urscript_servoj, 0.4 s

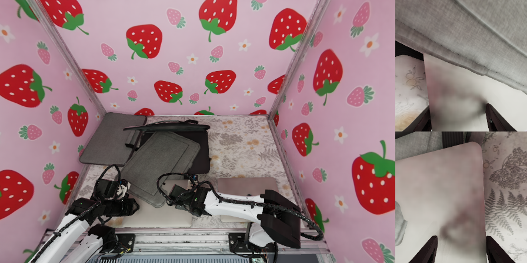R joints 69 85 52 -36 13 74, 153 -21 70, 33 25 -91, -9 -95 -30, 61. L joints -14 40 27 -59 14 -18, 129 230 62, 23 -32 -92, -2 -95 32, 62. Camera -92 -88 879, 63 1 -78, 0 -100 -2
servoj([1.2038, 1.4820, 0.9042, -0.6232, 0.2246, 1.2877]) # right
rq_move(87) # right
servoj([-0.2453, 0.6949, 0.4729, -1.0306, 0.2464, -0.3142]) # left
rq_move(83) # left

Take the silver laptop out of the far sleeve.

servoj([1.1586, 1.3997, 0.8936, -0.6882, 0.2207, 1.2523]) # right
rq_move(89) # right
servoj([-0.2378, 0.6992, 0.4759, -1.0083, 0.2502, -0.3063]) # left
rq_move(84) # left
